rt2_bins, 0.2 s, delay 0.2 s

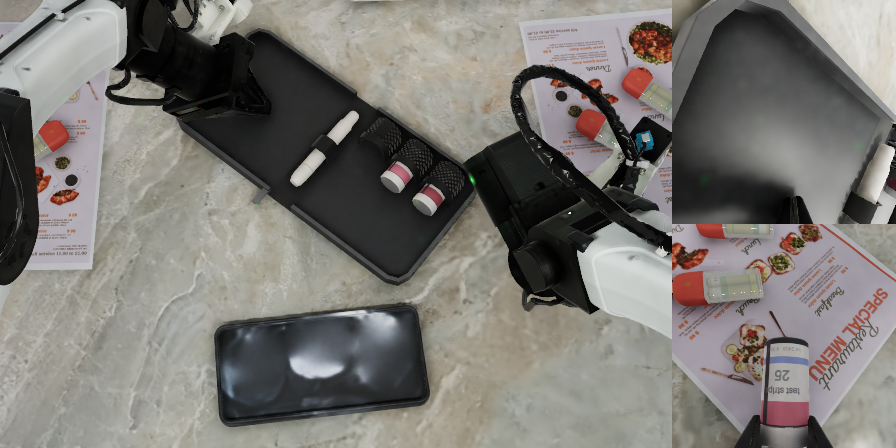R 311 -266 62, 46 -50 -73, -66 -74 9, 23. L 462 74 16, 1 -64 -77, -12 -76 63, 0. Camera 3 -4 850, 36 0 -93, 0 -100 0

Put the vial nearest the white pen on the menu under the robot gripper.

0 129 128 117 128 127 127 255 128 128 128 128 128 128 255
